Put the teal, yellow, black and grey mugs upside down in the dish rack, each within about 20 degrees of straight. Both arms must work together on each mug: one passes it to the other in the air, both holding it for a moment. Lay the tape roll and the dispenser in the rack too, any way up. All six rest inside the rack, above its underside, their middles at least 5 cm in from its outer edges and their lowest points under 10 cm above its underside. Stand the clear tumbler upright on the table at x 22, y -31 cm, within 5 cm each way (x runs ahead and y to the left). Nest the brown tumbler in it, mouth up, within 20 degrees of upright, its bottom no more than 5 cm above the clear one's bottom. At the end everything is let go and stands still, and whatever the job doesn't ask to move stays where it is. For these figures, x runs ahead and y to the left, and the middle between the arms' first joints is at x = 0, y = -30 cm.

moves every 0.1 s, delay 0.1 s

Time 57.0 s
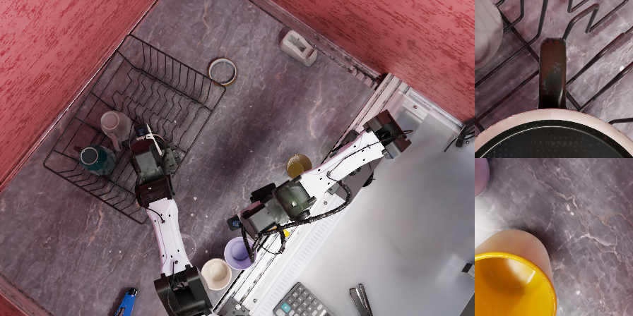C582 R519803260477597499458491590037 L445814304480580557595501532080

R508502505502500496500 L493499510505500503490
R504500503 L495499507503500502490
R501500502 L497499504
L499499501
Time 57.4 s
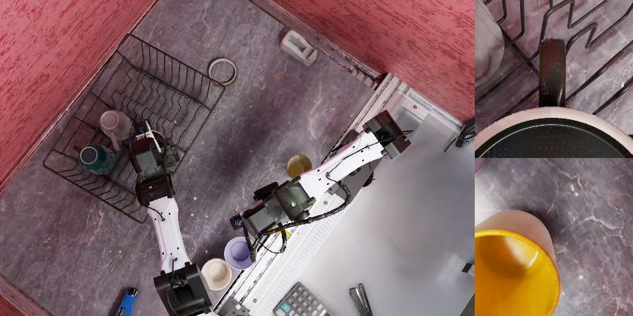C582 R522804261482598501457491590037 L444814307478577560595502532080

L499499500
hold
hold
R498511499 L500500499500500499515
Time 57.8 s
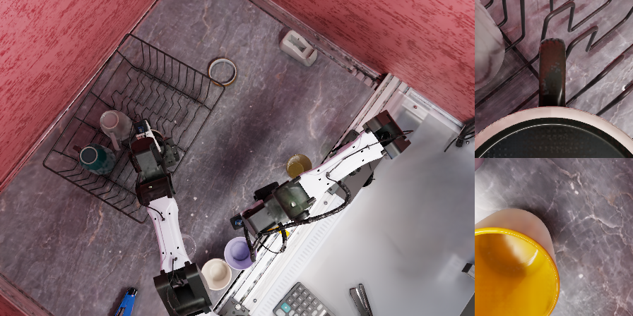C582 R522804261482598501457491590037 L443814308478576561595502532080

R496522498 L500501498499500499515
R493533497 L500501499499500499514
R488536495 L501502497
R486531494498500503500 L502492494
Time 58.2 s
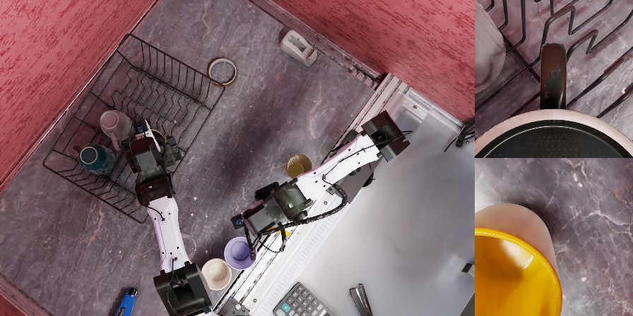C582 R523812262485599503457491590037 L443814308477576561595502532094

R485524494498500504500 L503481491
R486515494497500505500 L504470488
R488511495498500504500 L505457485
R490507497498500503500 L506442483
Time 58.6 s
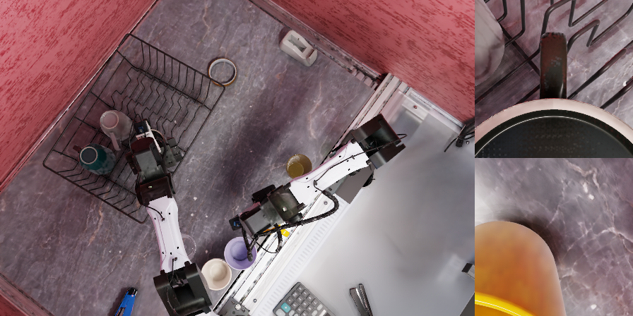C582 R521819261484599502457491590037 L444814307478578559595502532094

R492504498 L507432481502499498500
R494502499 L507440482
R495501500499500501463 L508455479500497491500
R496501500500500501463 L510471474498495484500
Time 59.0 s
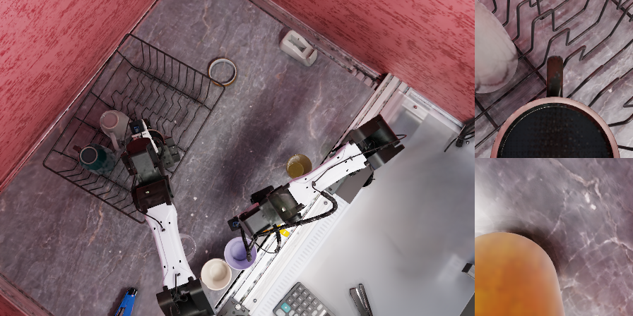C582 R520821261482598501457491590026 L444799305477576561595502533094

R496501500500500501484 L512479471498493478500
R497501500500500501492 L514477470499493476500
R496486500500500501492 L517472472500492475500
R496471500500499502492 L518468475501493475500
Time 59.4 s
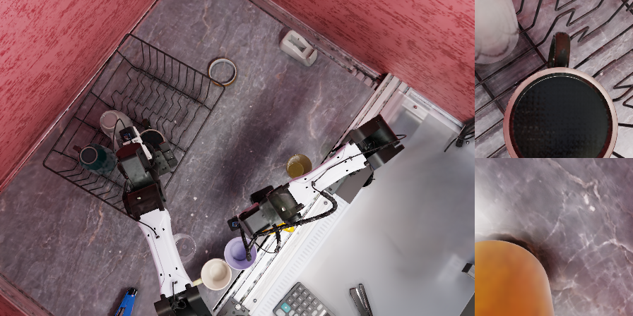C582 R520821261482598501457491590009 L444798299487581558591487539094

R496471500 L517471480501495481500
R486466506498496510492 L518473479501495481500
R480465513497492517492 L519473478501494479500
R474462519497489523492 L519471476501493477500
